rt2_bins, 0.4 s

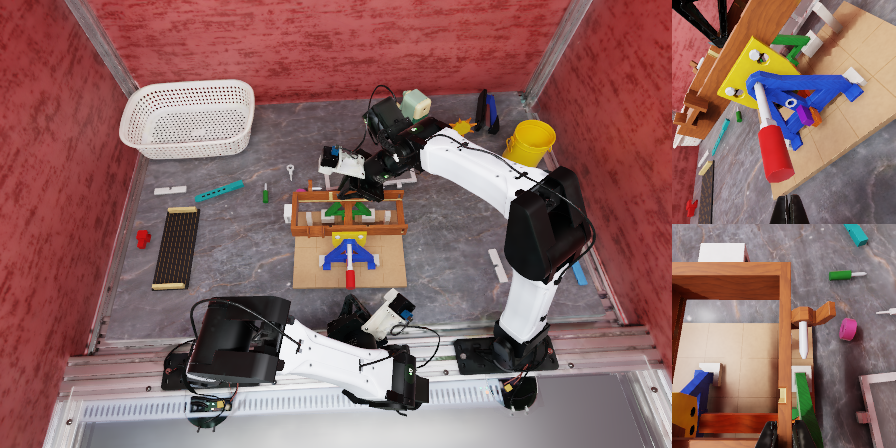R 325 14 151, 3 65 -76, 100 -5 1, 7. L 96 11 112, 92 8 -39, -27 -60 -76, 0. Camera -133 34 831, 49 0 -87, -5 -100 -2

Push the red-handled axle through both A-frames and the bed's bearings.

0 128 128 128 129 128 128 255 131 128 127 129 128 128 255
